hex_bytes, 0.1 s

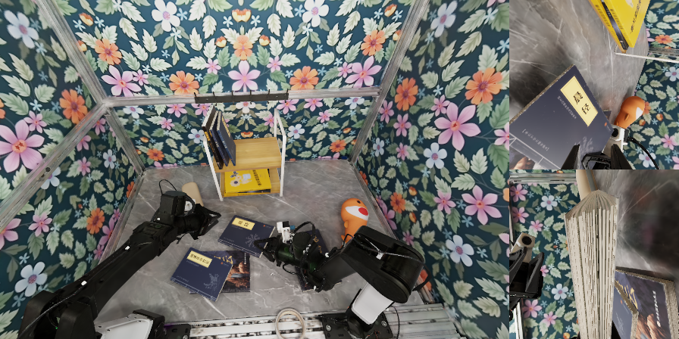R -1 727 340, -88 24 41, 22 97 -11, 8. L -148 654 403, 62 60 51, 45 -80 39, 24. Camera 821, -1 71 70, 100 2 0

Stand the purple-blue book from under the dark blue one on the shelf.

81977482783C847807FFF7E882E7C375882C7EE9C6
